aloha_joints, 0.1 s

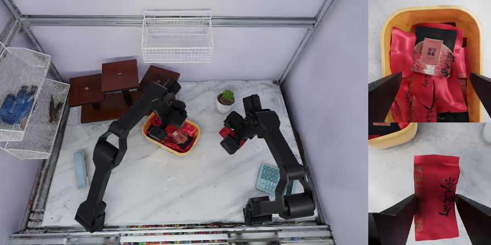R joints 6 83 67 -60 -12 -37, 289 -239 135, 22 24 -95, 70 -71 -2, 47. L joints -35 130 123 -79 17 88, 346 4 108, -11 -27 -96, -84 54 -5, 86. Camera -101 -14 967, 48 -3 -87, -3 -100 2
[-0.611, 2.274, 2.147, -1.379, 0.290, 1.530, 1.00, 0.099, 1.440, 1.163, -1.046, -0.214, -0.646, 0.54]

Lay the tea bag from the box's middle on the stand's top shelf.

[-0.641, 2.396, 2.253, -1.413, 0.279, 1.561, 1.00, 0.106, 1.436, 1.167, -1.047, -0.212, -0.644, 0.49]
